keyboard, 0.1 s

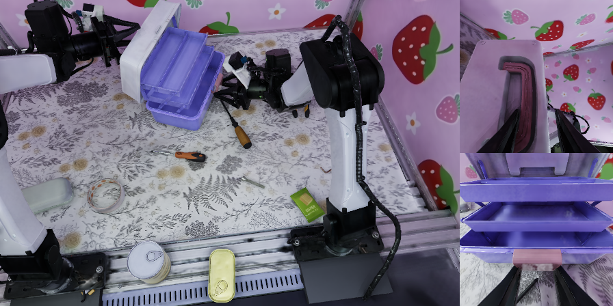R -24 638 584, -93 27 26, 27 1 96, 46. L -233 482 614, 84 15 52, 24 -97 -10, 52. Camera 697, 0 86 50, 100 0 0

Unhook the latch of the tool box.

R> x11
